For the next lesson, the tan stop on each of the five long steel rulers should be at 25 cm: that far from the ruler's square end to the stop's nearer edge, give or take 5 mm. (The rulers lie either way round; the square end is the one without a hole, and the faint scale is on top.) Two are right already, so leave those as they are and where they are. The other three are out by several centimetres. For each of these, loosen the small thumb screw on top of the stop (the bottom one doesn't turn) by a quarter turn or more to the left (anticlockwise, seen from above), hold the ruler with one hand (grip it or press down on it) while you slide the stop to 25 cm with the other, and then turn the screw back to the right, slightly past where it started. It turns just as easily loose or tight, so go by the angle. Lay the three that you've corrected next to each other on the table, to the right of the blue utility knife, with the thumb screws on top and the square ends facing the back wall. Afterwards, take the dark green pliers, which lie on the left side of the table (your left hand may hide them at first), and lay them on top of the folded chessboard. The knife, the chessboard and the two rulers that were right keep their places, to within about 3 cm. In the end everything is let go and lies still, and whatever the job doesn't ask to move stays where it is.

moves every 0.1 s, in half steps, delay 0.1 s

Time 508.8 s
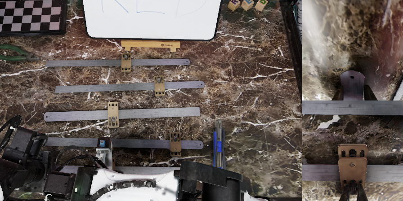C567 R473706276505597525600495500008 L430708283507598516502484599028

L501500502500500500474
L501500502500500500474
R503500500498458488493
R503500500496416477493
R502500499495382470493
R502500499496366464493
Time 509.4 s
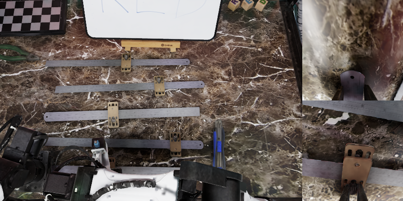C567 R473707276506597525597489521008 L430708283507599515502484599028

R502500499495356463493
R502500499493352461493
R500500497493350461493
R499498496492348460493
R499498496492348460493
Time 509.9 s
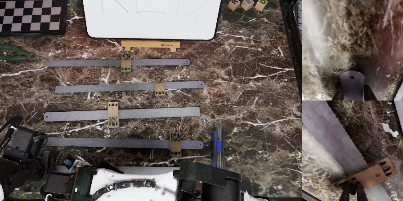C567 R473707277506596527544473586008 L430708283506599515501484599028

R499498496492348460493
R500498494491348461493
R499500493489346459493
R501500492491388471493
R504500489491430484493
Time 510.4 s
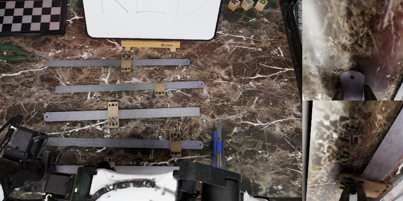C567 R473706277506596529462475589008 L430708283506599515501485599028

R505500488491464492493
R508500488492482496493
R510500487492490499493
R510500487492494499493
R510500487492498499493
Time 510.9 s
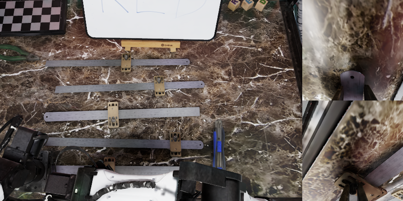C567 R473707278505595530436480574008 L430708283506599515501484599028

R508500485492498499493
R510500487493500501493
R510500487493500501493
R510500487493500501493
R505500488493500501493
R504500489493500501493
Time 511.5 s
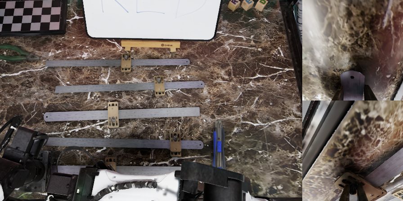C567 R474707277505595530435480574008 L430708283506599516501484599028

R502498490493500501493
R502500490493500501493
R501500492494500500493
R499500490
R501498492
R499498493
R500500494
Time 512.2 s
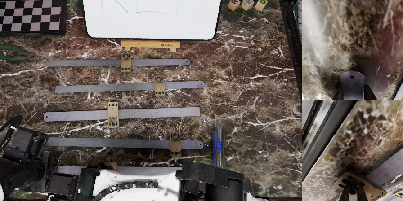C567 R474707277505596529435481574008 L430708283507599515501484599028

R500498494
R500500494
R499498496
hold
hold
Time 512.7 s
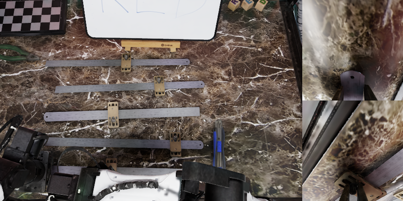C567 R474707277505596528435482574008 L430708282507599515502485599028

hold
hold
hold
hold
hold
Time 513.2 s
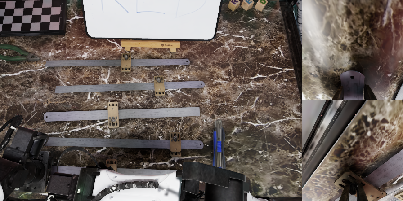C567 R474706276505596527435483574008 L430708282507599515503485599028

hold
hold
R500502503505542512493
R500502503505582522493
R498502504506618532493
R500502506507636536493
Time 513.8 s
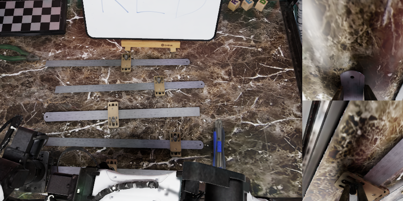C567 R474706276505596526452480585008 L430708282507599515504485599028

R500502506508646538493
R501502504508650540493
R500502506508654540493
R500502506508656540493
R501502507511656541493
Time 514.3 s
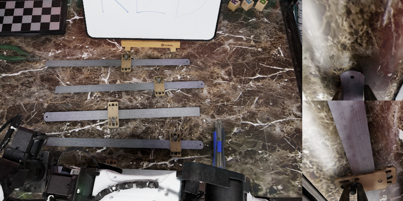C567 R474706275505597525535475590008 L430708282507599515503485599028

R501500507511656541493
R501500507511656541493
R501500510511656541493
R501500510509614529493
R499500511508574519493
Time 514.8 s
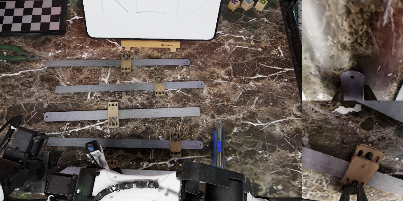C567 R475706275506597523596488527008 L430708282507599515504485599028

R500500513509540511493 L500500503502494499490
R500500513510522505493
R500500513508512504493
R500500513510508502493
R500500513508504501493
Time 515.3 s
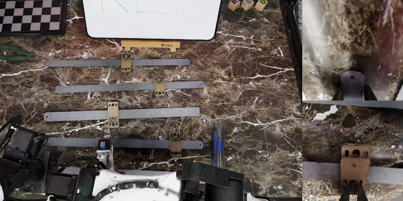C567 R475707274505597522600494504008 L430708282507599515504485599028

R499500511507502502493
R501500510507500499493
R501500510507500499493
R501500510506498500493
R501500510506498500493
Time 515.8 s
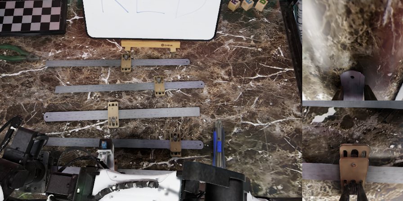C567 R475706275505597522600494502008 L430708282507599515503484599028

R501500507
R502500506
R502500506
R504498505
R503498503
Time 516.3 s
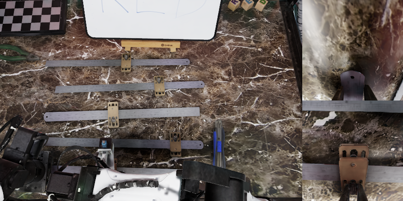C567 R474707276505597524600495501008 L430708283507598516502484599028

R503498503
hold
hold
hold
hold
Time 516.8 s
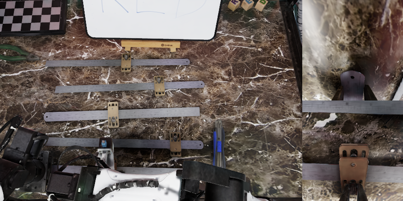C567 R475707276505597525600495502008 L430708283507598517502483599028

R502498499500502500540 L499500498498502501530
R502498499500502500540 L499500498498502501530
R497498497498502501535 L499500496498502501525
R485500494495500507509 L496506480491504502500
R482500494495500507500 L496506480491504502500
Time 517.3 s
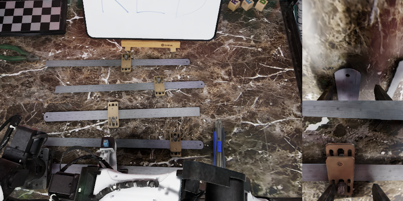C567 R477706277509596527600490502051 L430707285507598520500480598056

R481500493496500508500 L496506480491504502500
R481500493496500508500 L496506480491504502500
R482500494495500507500 L496506480491504502500
R486492496496500508500 L496496480491504502500
R487482498499500508500 L496488483491504502500
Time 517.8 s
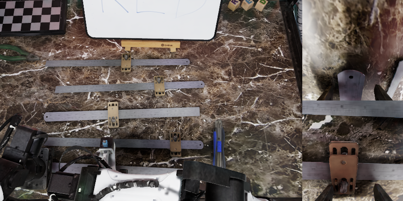C567 R476707276506596525600493502053 L430707285507598520500480598056

R487470503499502511500 L497474484494504502500
R488460510498502513500 L499460498
R489456530487502516500 L503436529504502502500
R489458552477502517500 L511414559510502499500
R491470560473502512500 L518422595507502499500
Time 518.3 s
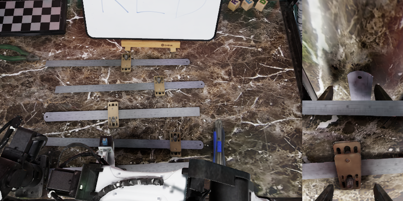C567 R474704278502598521600498501053 L430704278506600507501493600056

R491482555471500509500 L519446607501502502500
R496492535473496505500 L519466615497502503500
R502504512477492498500 L516472599506504500500
R509520498481492493500 L516476602514504498500
R512526492485492489500 L515484598517504499500
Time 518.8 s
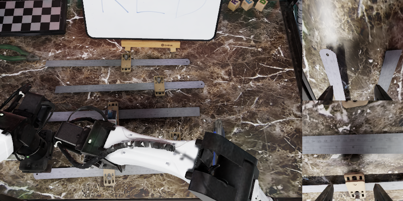C567 R473700289494600508600506495053 L432698289503600492500508600056

R512526495488494489500 L515490598514504498500
R510520497491496492500 L513490596517504499500
R510518499494496492500 L511492590521502498500
R510516499496498493500 L509494582524502498500
R509518498496496493500 L506496576524502498500
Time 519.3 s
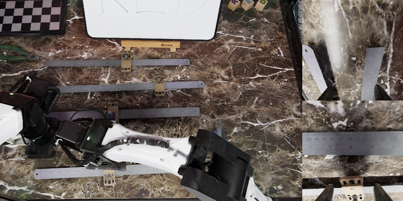C567 R473704288497600501600503497053 L434700297503599487500513599056

R509518498498498491500 L508496574526504496500
R509518498498498491500 L508494577527504498500
R509514498496498493500 L507490573527504498500
R510516499498498491500 L507486570527504498500
R510518499498498491500 L506484566526504499500
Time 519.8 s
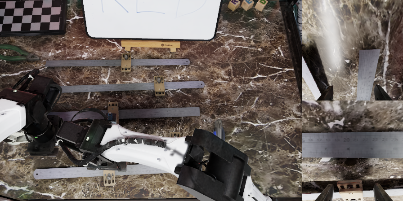C567 R474706288498600500600502498053 L434702299503599487500513599056

R509516498498498491500 L506484563526502499500
R509514498498498491500 L505484561526502499500
R509510498498498494500 L505484561526502499500
R508508501498498494500 L504486554521502500500
R508508501498498494500 L501490538516502500500
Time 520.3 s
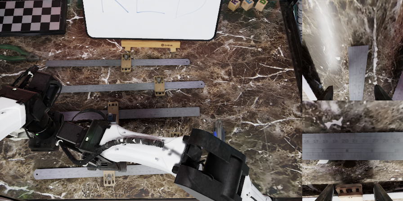C567 R474707288499600500600501498053 L435701303504600492501508600056

R509508498498498494500 L498496520508502501500
R507506499498498494500 L495500507
R507504499
R504502499
hold
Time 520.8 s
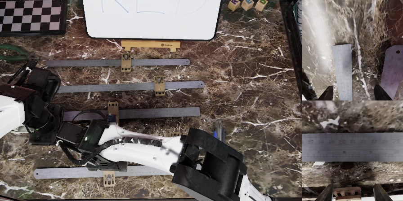C567 R475708288502600499600498498053 L435700307504600498502502600056

hold
hold
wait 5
R493500501500494500460
R487500500500488500460
R489500499500488500464
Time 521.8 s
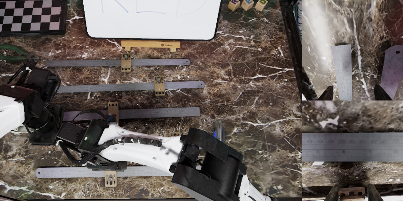C567 R475708288502600498600498500034 L434700307504600498502502600056

R492500499501490502469
R497494500501494502469
R497486500501496502469
R497476500
R497466500
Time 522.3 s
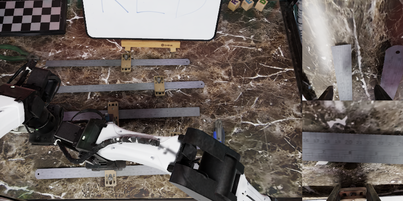C567 R474707288503600498600497504032 L434700307504600498502502600056

R496450501
R497436500
R518414509501490502490
R541394518501480502490
R566400528503470503490
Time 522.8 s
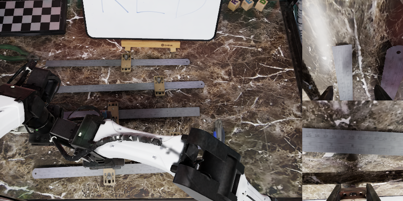C567 R473703288504600498600496505032 L434700307504600498502502600056

R579412538502462506490
R577438532502460506490
R581466528501456502490
R580480527501452502490
R570482524503456503490
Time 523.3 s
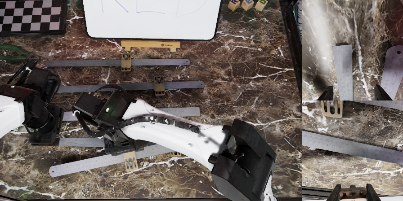C567 R488691296504600497597497524032 L434700307504600498502502600056

R567478533505454506490
R564476538506452510490
R558478535506456510490
R564480538508454509490
R564482538508452509490
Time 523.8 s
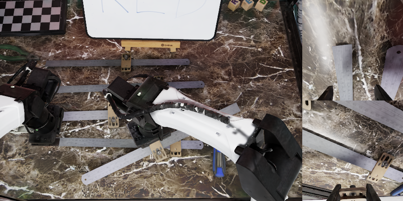C567 R504690302506600495589497546032 L434700307504600498502502600056

R560484533506454508490
R564484538506452508490
R566484538506450508490
R562486534508454506490
R565486534508452506490
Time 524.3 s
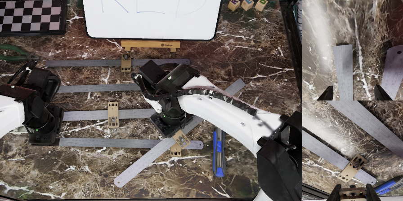C567 R516690309505600495577500564032 L434700307504600497502502600056

R567488535508450506490
R561490535508452506490
R565492537508452506490
R568492537508450506490
R561492532508452506490
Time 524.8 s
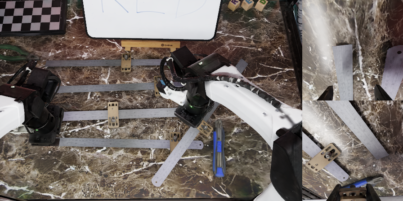C567 R532690316504600495558502581032 L434700307504600497502502600056

R564492535510450505490
R565492537510448505490
R561492535510452505490
R567494535508452504490
R568498537508450504490
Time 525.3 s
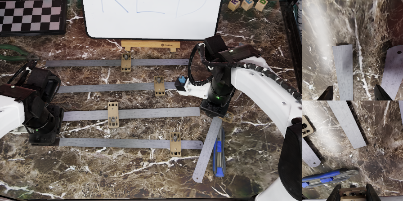C567 R546691323503600496537503593032 L434700307504600497502502600056

R561500535507452502490
R562510539507452502490
R560522541507450502490
R559526545507452502490
R544534539510462502490
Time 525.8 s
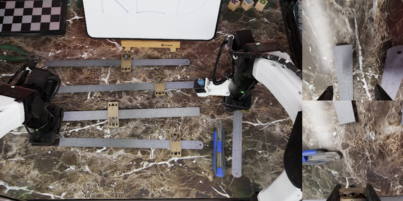C567 R560694328502600495514505599032 L434700307504600497502502600056

R523538530510470502490
R509538523508478501490
R502532512506486500490
R501530507506492500490
R498526504506494500490
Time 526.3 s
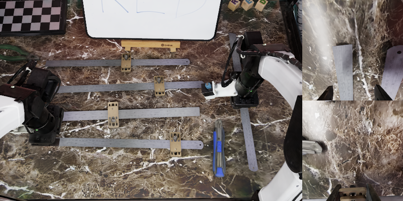C567 R565701333501600497500503600032 L434700307504600498502502600056

R498524504
R498518504
R498518501
R498518501
R499518498
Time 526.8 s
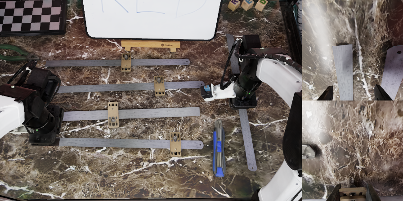C567 R565704333501600498498502600032 L434700307504600498502502600056

R499518498
R497520497
R499516496
R499514493
R499510490
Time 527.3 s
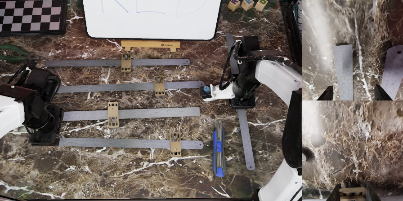C567 R565706334501600501498499600032 L434700307504600498502502600056

R500510487
R500508487
R500508487
R498506486
R498504486
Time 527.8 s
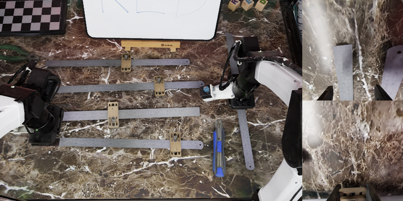C567 R565707335501600502498498600032 L434700307504600498502502600056

R498502486
R498502486493500501490
R498502486493500501490
R498502486493500501490
R498502486493500501490
R498502486493500501523
R498500486494500500523
R500502487494500500521
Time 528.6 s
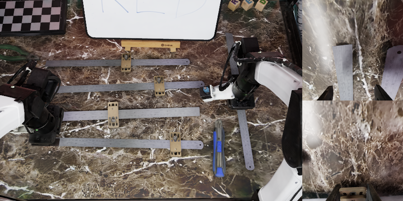C567 R566708333502600499498501600042 L434700307504600498502502600056

R499498511
R499496527511502501500
R498496528511500501500
R498496528511500501500
R498488528514500501500
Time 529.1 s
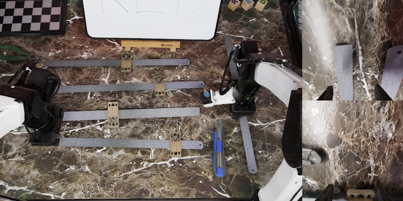C567 R566708330502600495498505600053 L434700307504600498502502600056

R498480528517500501500
R499468527518500503500
R498454525520500502500
R492432525525504502500
R487414524528508502500
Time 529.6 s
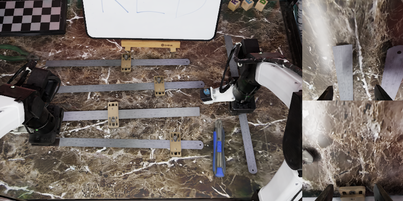C567 R565706333501600500498500600053 L434700307504600497502502600056

R469412510522524505500
R451416492511536507500
R434434475501546507500
R432448463492554506500
R435462458488558508500
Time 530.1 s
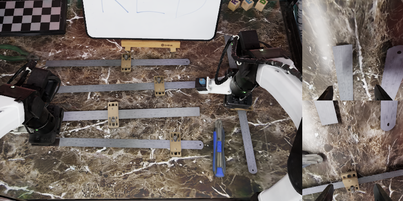C567 R558694333500600509512491599053 L434700307504600497502502600056

R440466457488560508500
R438470458490562506500
R437472459488562505500
R435474461490562503500
R436476462490562503500
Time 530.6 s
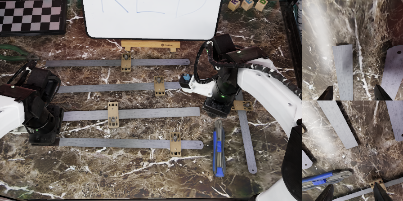C567 R546691325499600500542501591053 L434700307504600497502502600056

R437486459488562502500
R435490461486562502500
R434498462486562499500
R435506463486562499500
R439516462485560497500
